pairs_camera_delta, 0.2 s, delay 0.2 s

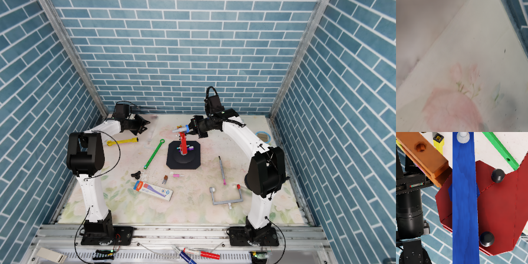R -52 -2 817, -79 26 56, 24 97 -11, 14. L -297 -39 1027, 44 -1 90, 50 -83 -26, 38. Camera 861, 1 -65 -76

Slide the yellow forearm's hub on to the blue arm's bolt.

R: grip=-14 | L: position x=-59 y=+21 z=+8 rotation rx=-19.6 ry=-12.2 rz=-12.5 grip=+1
